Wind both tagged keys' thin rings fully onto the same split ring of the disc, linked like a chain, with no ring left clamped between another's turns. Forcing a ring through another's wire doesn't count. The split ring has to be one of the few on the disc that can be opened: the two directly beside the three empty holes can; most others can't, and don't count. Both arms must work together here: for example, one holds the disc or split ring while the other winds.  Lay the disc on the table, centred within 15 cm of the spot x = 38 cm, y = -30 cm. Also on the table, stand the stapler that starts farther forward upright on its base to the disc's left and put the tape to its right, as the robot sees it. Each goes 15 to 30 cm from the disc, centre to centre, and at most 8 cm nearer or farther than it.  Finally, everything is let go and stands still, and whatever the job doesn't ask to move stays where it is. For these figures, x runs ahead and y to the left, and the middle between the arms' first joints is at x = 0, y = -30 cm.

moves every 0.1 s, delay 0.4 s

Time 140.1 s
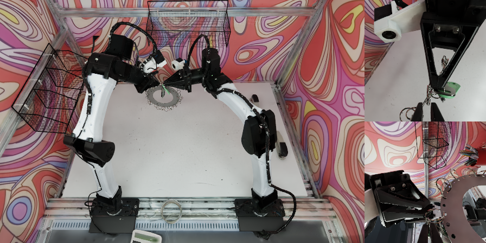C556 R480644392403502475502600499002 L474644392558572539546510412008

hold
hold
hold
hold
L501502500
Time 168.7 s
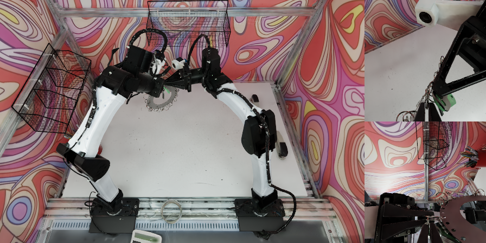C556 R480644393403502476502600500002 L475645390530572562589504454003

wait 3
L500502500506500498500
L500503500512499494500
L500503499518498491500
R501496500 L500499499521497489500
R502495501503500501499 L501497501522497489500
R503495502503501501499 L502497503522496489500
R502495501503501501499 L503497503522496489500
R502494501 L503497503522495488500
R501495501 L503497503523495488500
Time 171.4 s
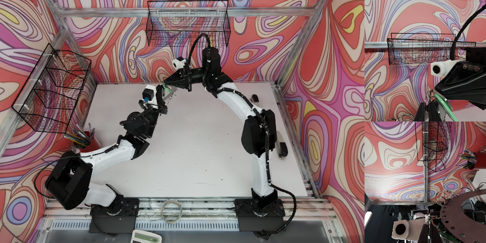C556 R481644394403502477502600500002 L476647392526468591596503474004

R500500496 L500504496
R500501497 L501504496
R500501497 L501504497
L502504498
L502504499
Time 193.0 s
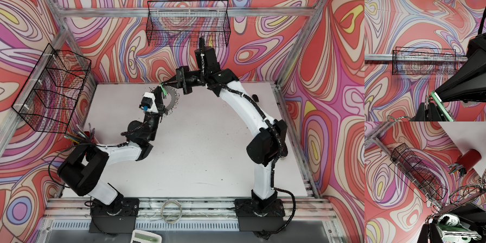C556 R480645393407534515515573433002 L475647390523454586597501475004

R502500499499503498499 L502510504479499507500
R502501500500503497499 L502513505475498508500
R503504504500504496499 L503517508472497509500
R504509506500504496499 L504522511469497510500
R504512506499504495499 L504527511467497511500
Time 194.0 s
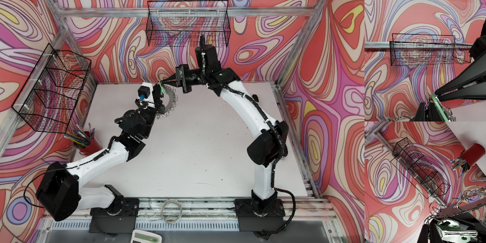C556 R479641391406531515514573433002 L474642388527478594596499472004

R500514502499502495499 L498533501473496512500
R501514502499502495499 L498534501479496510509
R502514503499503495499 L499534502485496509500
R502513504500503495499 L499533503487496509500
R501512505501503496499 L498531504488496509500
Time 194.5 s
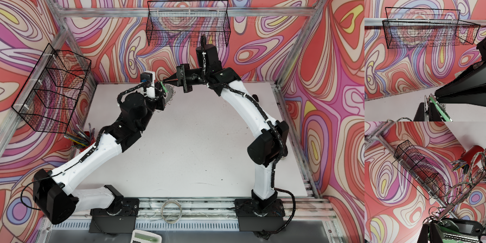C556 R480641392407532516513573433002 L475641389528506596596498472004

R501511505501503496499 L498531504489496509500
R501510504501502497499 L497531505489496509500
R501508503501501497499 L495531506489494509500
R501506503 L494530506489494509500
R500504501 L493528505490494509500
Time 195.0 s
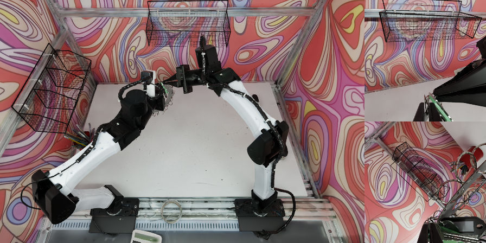C556 R480643392407534516514571431002 L476642388529512595596497471004

L492525503492495508500
R499496497 L492521501493496507500
R499493496 L492518500494496506500
R499491496501499502499 L492516501495496505500
R499489495502498503499 L492513501496497504500
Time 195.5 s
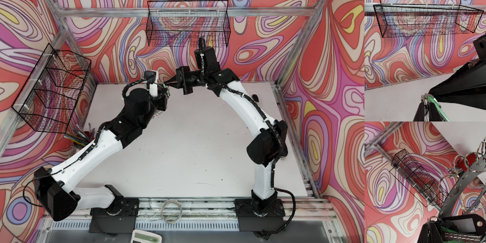C556 R480646394409537519515571431002 L477644389528517595596498472004

R499487492502497504499 L489511504497495503500
R499485491502496504499 L485510506498493503500
R500486491501496504499 L486507506499494502500
R500487491501497503499 L488506505499495502500
R500488492501497503499 L491506504499496502500
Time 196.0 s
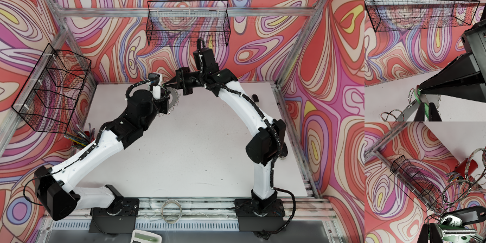C556 R480649395411540521515570430002 L479647387530521593595500469004

R501489493501498502499 L496505502499498502500
R502489495 L498505501
R502491496 L500504500
R503491498 L500504500
R502492498 L500504500
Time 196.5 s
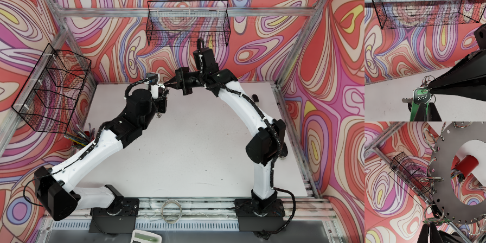C556 R480648394409538519515570431002 L476648388526522594596501473004

R502495499 L501503500
R501498500
hold
hold
hold
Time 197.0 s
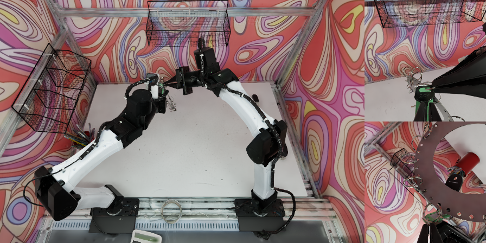C556 R480646393409537518515571432002 L476649389525523594597502474004

R500502501
R500503501
R500502501
R500503501
R500503501
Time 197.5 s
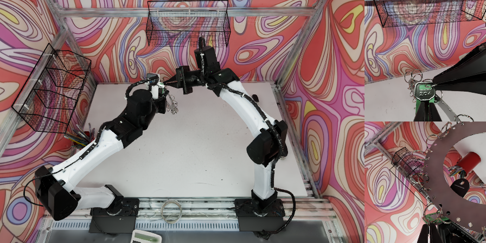C556 R480645393409536518515572432002 L476649389525523594596502474004

R500503501
R500502501
R500502501
R500502501
R500502501
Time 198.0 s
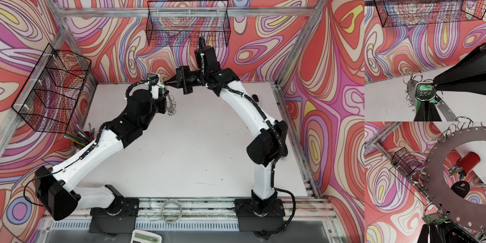C556 R480645393409536518515571432002 L476649389525523594596502474004

R500502501
R500502501
R500502501
R500502501
R500502501
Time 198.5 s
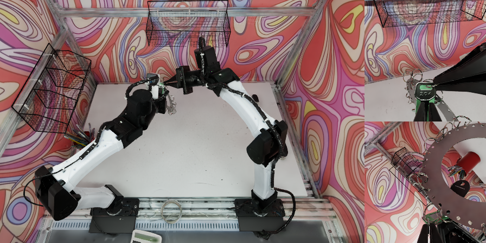C556 R480645393409537518515572432002 L476649389525523594596502474004

R500502501
hold
L499499495500500499490
L498497490
R500503500501499501499 L496497485499502499509
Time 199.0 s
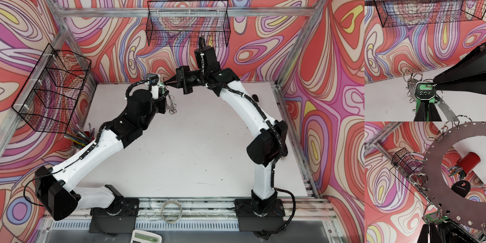C556 R480645393409537518515572432002 L476649389525523594596502474004

R500504499503498502499 L493496481498504498509
R500505497505496503499 L493496482497507498508
R501499495507494505499 L495499486496510498500
R502491492511492507499 L497504490494513499500
R502486490513490509499 L498506492493515500500
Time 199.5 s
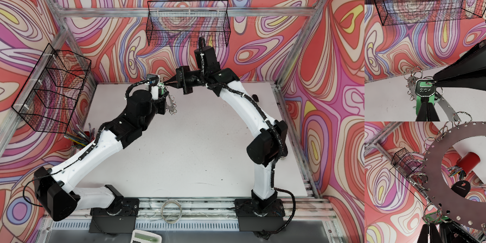C556 R480646393409537518515571431002 L475649387525525594596503473004

R503486490514489510499 L500504490494518500500
R502488490515489510499 L501500489494520501500
R502491490515488510499 L502496488495522501500
R502492489516487510499 L504493488496523501500
R502491489517487511499 L506492488496525501500
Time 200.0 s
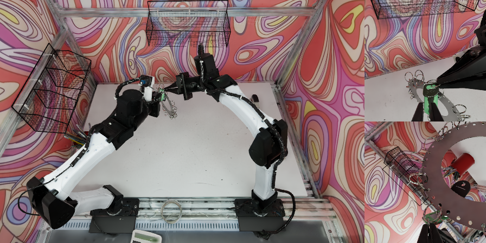C556 R480652392407535514518574435002 L472651385534531589593500464007

R503491488517486511499 L507495489495526502500
R503491487518486512499 L508498490495527504500
R503491486518485512499 L508501490494528504500
R504492486518485512499 L509502489495528505500
R504492486518485511499 L509502488495528505500
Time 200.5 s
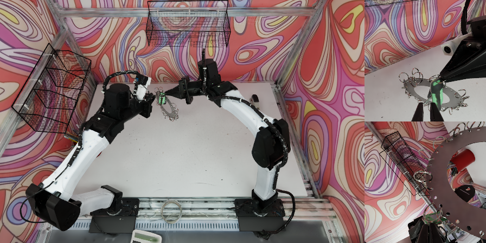C556 R481656390404526507519582446002 L469653384550540577584499446007

R504494486518486511499 L510502487495528505500
R504498487517486511499 L509502487495527505500
R503502488516486510499 L508503487496526505500
R503503489516486509499 L508504487495526505500
R503506491515487509499 L508504486496525504500
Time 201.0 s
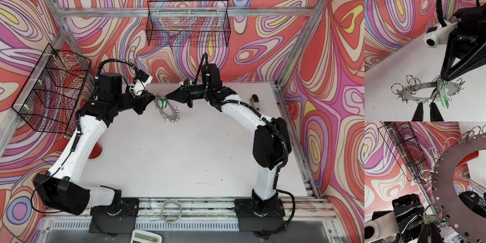C556 R481657386401515495516591463002 L469655385565550557566499425007

R502512493513488507499 L507504486496523504500
R501516497507491504499 L506503484496517502500
R501517498506492503499 L506501485496516502500
R502517498506492504499 L506501487496516502500
R502518498506492504499 L506501489496516502500
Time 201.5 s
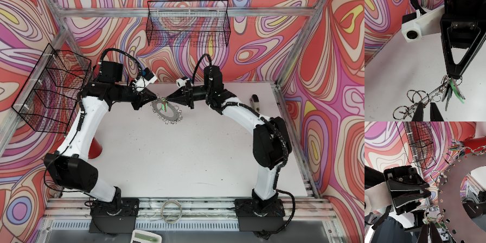C556 R482655382402506483509598483002 L470657385573559536544501410007

R501520499506492503499 L507503488495516501500
R501518499504493502499 L506503486495514501500
R501517499503494502499 L507501486496513500500
R501515501502496501499 L506499486496510499500
R501515503 L505497487496507497500
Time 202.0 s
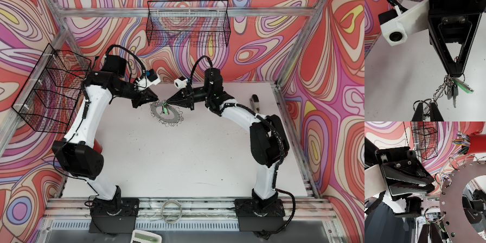C556 R483657380403502474503600495002 L471659385573565522528502404007

R500515504497499499499 L505496488496505497500
R500515505497500498499 L505496489496503496500
R499516506496500498499 L506495491496503496500
R499515506495500497499 L505496493497502496500
R500511504496500498499 L504497495498501497500
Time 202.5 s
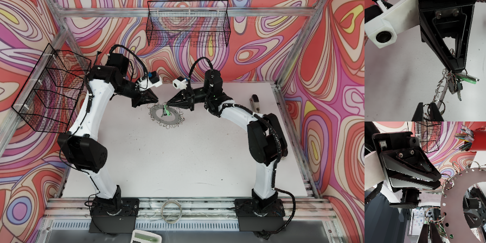C556 R483658378405500468500600502002 L471660384572568515518502402007

R500505501 L502499497
L501500498
hold
hold
hold
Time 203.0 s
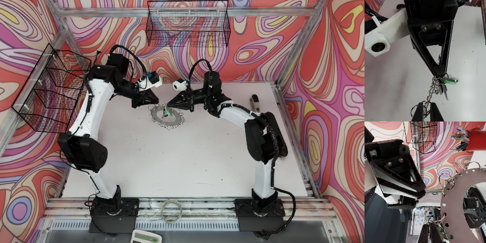C556 R483662379405501468501600499002 L472659382574566511516499401007

hold
hold
hold
hold
hold
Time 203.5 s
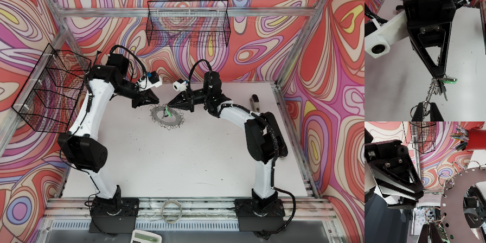C556 R483662379405501468501600498002 L473659382575565510515498401007

L500498500
L500498500
L500498500
L499498500
hold
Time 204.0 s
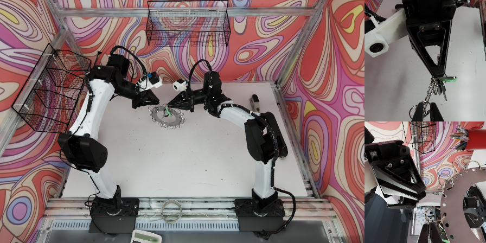C556 R483662379405501468501600498002 L473660382575566510515497401007

hold
hold
hold
hold
L501502499500497505500
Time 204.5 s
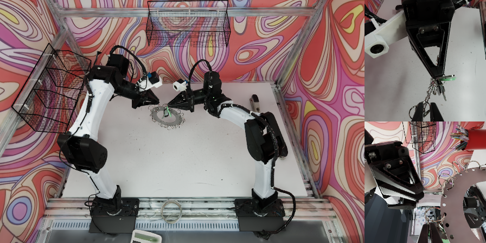C556 R483662379405501468501600498002 L473659382575565510515498401007

L503503496500493510500
L505504494500490513500
L503504495500488515500
L498505500500488512500
L497508504500489511500
L497509505500489510500
L499509505500492508500
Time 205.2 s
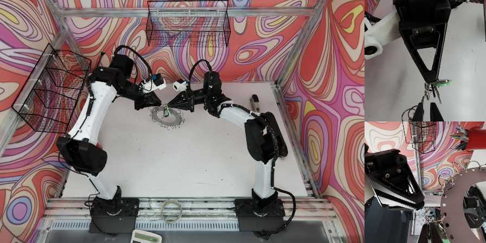C556 R483662379405501468501600498002 L475659379570570513519500402007

L499508506500494506500
L497505507501495504500
L497504506501497503500
L498503505501498502500
L498502505502498502500
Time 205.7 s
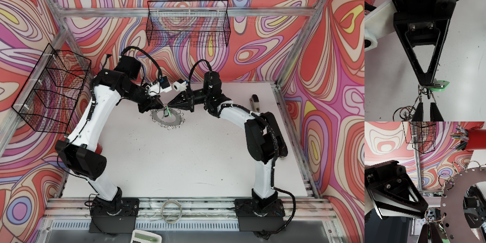C556 R483662379405501468501600498002 L477661377561577518527501404007

L499502505501498502500
L498502504
L499501503
L499501503
L500500502
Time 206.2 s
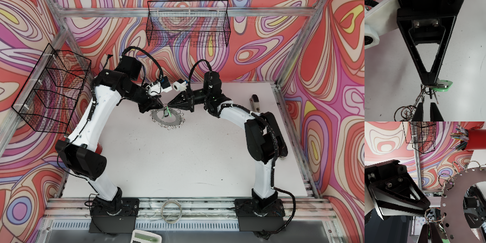C556 R483662379405501468501600498002 L476662378559578519529501404007

hold
hold
hold
L501501501
L502502501
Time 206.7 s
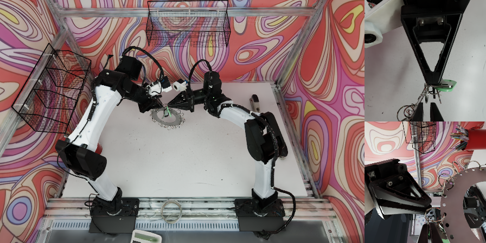C556 R483662379405501468501600498002 L476662379558579521531503405007

L503504502
L503505502
L502506502
L502506501
L501506501
L501506501
L500505500
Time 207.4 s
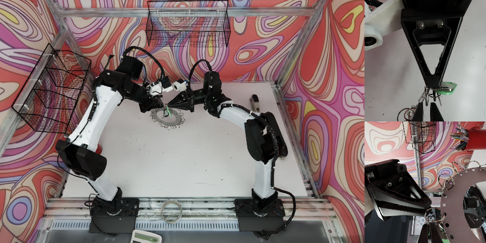C556 R483662379405501468501600498002 L477662379558579521531503405007

L500505500
L500505500
L500505500
L500503500
L500502500
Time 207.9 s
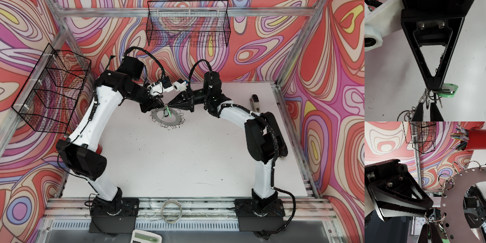C556 R483662379405501468501600498002 L477662380558579522531503405007

hold
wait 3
L500501500500500500493
L500501500500500500493
hold
hold
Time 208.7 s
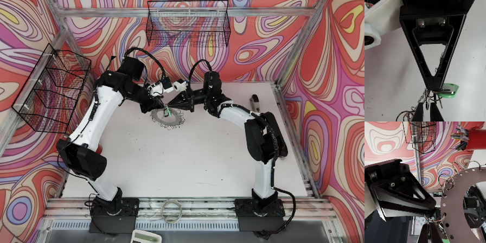C556 R483662379405501468501600498002 L477663380558579521531503405007

hold
hold
hold
hold
hold
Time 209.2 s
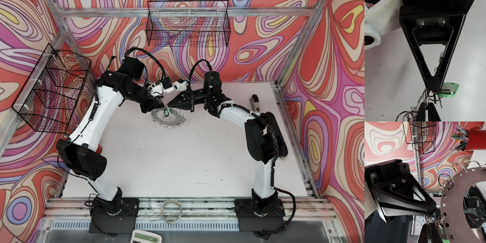C556 R483662380405501468501600498002 L477663380558579521531503405002

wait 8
R501498500 L500500499501499497499
R502496501500501500499 L501498500502497494499
R503494502 L502496500503495491499
R503491503501503500499 L504493502503494488499
R504488504501504501499 L505490504504492486499
R505484505502505501499 L506487505506491484499
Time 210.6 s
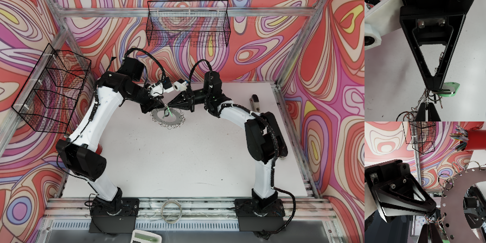C556 R483662379405501468502600498002 L477664380559578522531504405002

R507480506502506501499 L507483506508490483499
R508477507502507501499 L509480508509489482499
R510473509503508501499 L511477509511489481499
R511471509503509502499 L511475510512488481499
R511470509503508502499 L511474511513486481499
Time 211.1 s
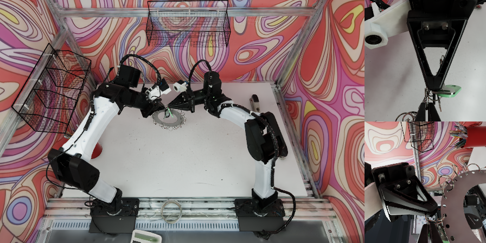C556 R484663379406501467503600496002 L478665379565570530541502409002

R511468510504509502499 L511473512514485481499
R511468511503509501499 L511473513515484481499
R511467512503510501499 L510472514516483481499
R510465512504511502499 L510470514517483482499
R510464512504511502499 L510469513518482482499
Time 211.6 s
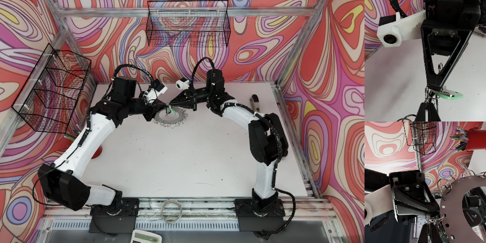C556 R486659380405501470503600496002 L480662379571553547554501416002

R510463512505511502499 L509468513519482482499
R509463513504511502499 L508468513520481482499
R509462512504512502499 L508467513520482482499
R508462511503512502499 L507468512521482483498
R508462510503512502499 L507468511521483484498
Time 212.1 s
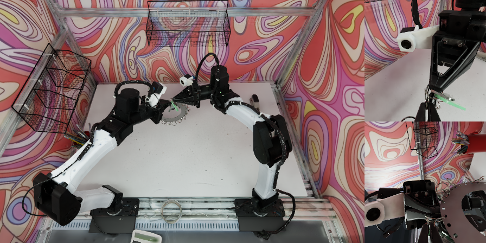C556 R489655382403502474503600495002 L484658381568532566569502428002

R507463510503511502499 L507469511522483484498
R507465509502510501499 L507472510521483485498
R507466507502510501499 L507472509521484486498
R507467506502509501499 L506473506521485488498
R506467504502509501499 L506473505522486489498
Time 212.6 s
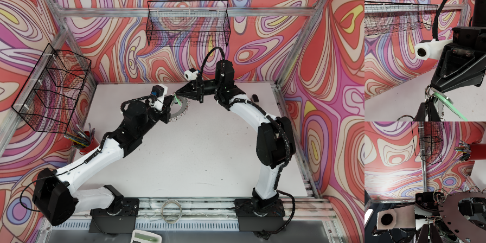C556 R492649385402502481502600497002 L488653383555506583583504445002

R505468502502507501499 L504475503521487491498
R505470501502507501499 L504476502521488492498
R505471500501506501499 L504478501520489493498
R505473499501505501499 L504479500519490494498
R505473498502504502499 L504480499518492495498
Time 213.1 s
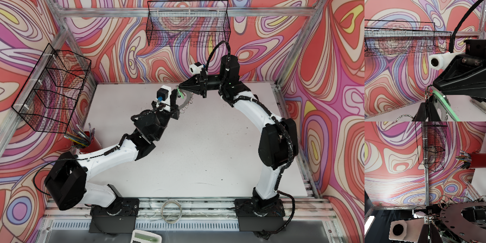C556 R495644389401502490503600497002 L491648387538482591592502462002

R505472497503504502499 L504479499517493495498
R504473496503503502499 L504479498514495496498
R503474495503503502499 L502480497510497496498
R503475494502502502499 L502482496507499497498
R502478495502502502499 L502485497506500497498
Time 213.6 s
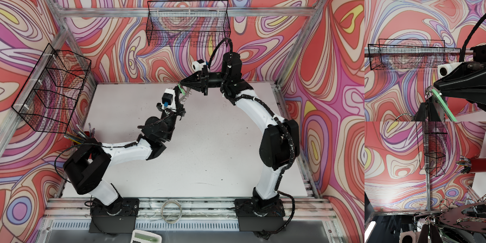C556 R496642391400503494503600495002 L492646389524463590597502475002

R502479496 L502486498505500497498
R502481497502502501499 L502487498505500497498
R502485497 L501491499504500498498
R502491499 L501497500
R501497501 L501503501
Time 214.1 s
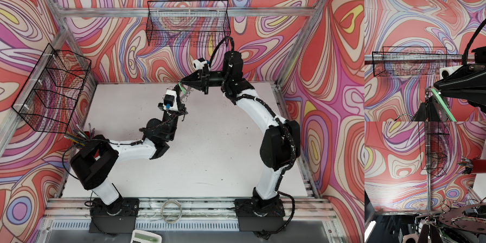C556 R497639390400502495502600497002 L493644388521457588597503478002

L500505502
L501505502
L501505502
L501505502
L500505502
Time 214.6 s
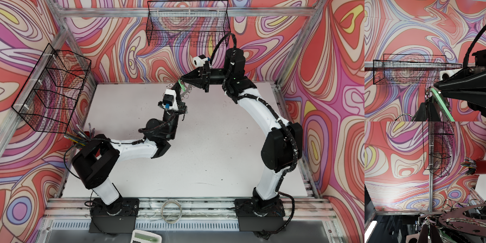C556 R497635389400502496502600498002 L493639387520452585597501477002

L500505502
L501505502
L501505502
R499501500 L500506501497501502498
R498503499501499501499 L499507501496503502498
R497506498501498501499 L498510499493506503498
R497508498 L497513497492509504498
R496512497502496501499 L496516496490511505498
R495516497502496501499 L497519497489513505498
R496519497502495501499 L497522498488514506499
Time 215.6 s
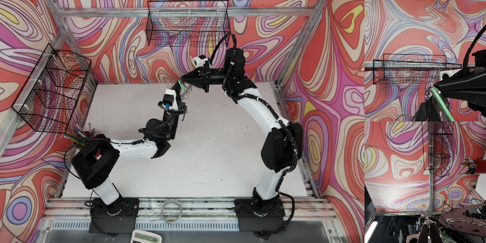C556 R497635389400502496502600497002 L493639387521452585597501477002

R495521497502494501499 L497525498487515506498
R495523497503494501499 L496526497487516506499
R494524496503493500499 L496527497487516506499
R494526496503492500499 L496529497488516506499
R494527496503491500499 L496530497488517506499
